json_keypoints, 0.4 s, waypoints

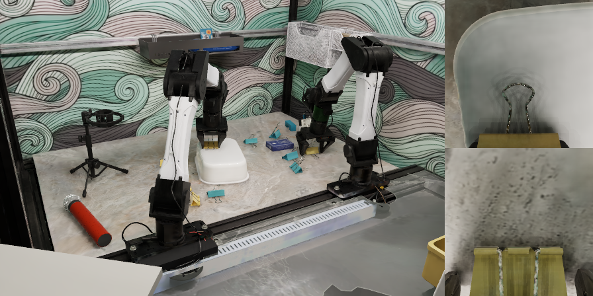R 281 -357 14, 21 -4 -98, -19 -98 0, 75. L 364 15 81, 24 -9 -97, -39 -92 -2, 49. Camera -756 567 603, 81 -43 -39, -47 -88 0
{"right": {"points": [254.8, -352.0, 131.0, 289.5, -310.1, 14.0, 271.6, -403.4, 13.9]}, "left": {"points": [334.5, 25.6, 197.0, 350.3, -16.8, 80.6, 377.4, 46.9, 81.6]}}

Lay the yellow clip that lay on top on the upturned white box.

{"right": {"points": [256.4, -352.0, 125.1, 288.0, -329.6, 7.9, 276.2, -385.9, 8.1]}, "left": {"points": [331.8, 26.8, 193.8, 344.0, -23.0, 77.8, 377.3, 51.6, 78.1]}}
